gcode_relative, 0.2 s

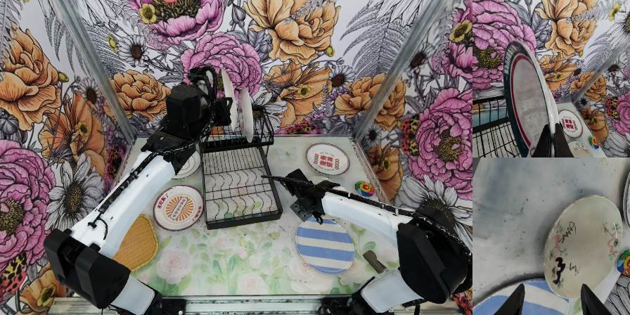R 313 -207 77, 41 -28 -87, 50 -72 48, 56. L 450 74 429, 85 -51 -13, -42 -80 44, 6. Camera -65 57 794, 65 -1 -76, -1 -100 0

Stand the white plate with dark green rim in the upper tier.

T1 G91 G1 X0.0 Y0.0 Z0.0 A0.0 B0.0 C0.0 S55.7
T2 G91 G1 X0.0 Y0.3 Z0.4 A0.0 B0.1 C0.2 S0.0
